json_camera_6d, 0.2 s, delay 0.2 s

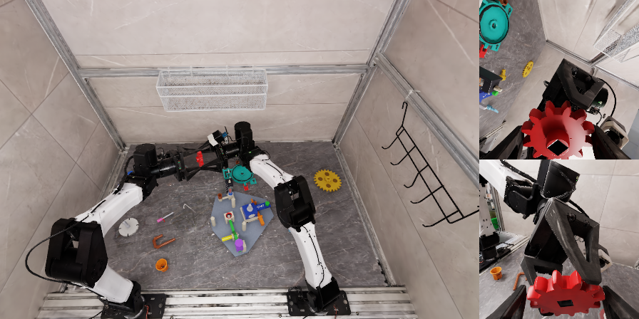R -142 -2 833, -94 27 -19, -33 -77 55, 76. L -154 0 826, 85 -24 46, -4 -91 -40, 65. Camera 896, -1 -64 -77
{"right": {"position": [-0.142, -0.002, 0.833], "rotation": [-0.001, -0.581, -0.814, -0.332, -0.767, 0.548], "gripper": 0.076}, "left": {"position": [-0.154, 0.000, 0.826], "rotation": [-0.520, -0.323, 0.791, -0.042, -0.915, -0.402], "gripper": 0.065}}

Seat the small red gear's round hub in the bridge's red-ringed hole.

{"right": {"position": [-0.142, -0.002, 0.832], "rotation": [0.000, -0.578, -0.816, -0.329, -0.771, 0.546], "gripper": 0.077}, "left": {"position": [-0.154, 0.000, 0.826], "rotation": [-0.519, -0.325, 0.790, -0.040, -0.914, -0.403], "gripper": 0.055}}
